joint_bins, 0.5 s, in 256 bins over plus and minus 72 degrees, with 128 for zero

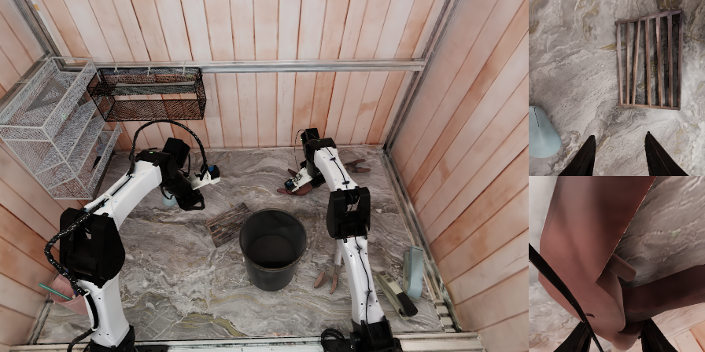R joints 8 153 144 -66 9 -108, 563 -251 22, 25 -12 -96, 89 43 18, 45. L joints -15 114 100 -62 14 44, 410 148 124, 16 -29 -94, -88 -48 0, 46. Camera -120 -57 884, 64 -1 -77, -2 -100 -1

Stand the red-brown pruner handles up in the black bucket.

128 128 128 128 128 128 0 128 128 129 127 128 128 127
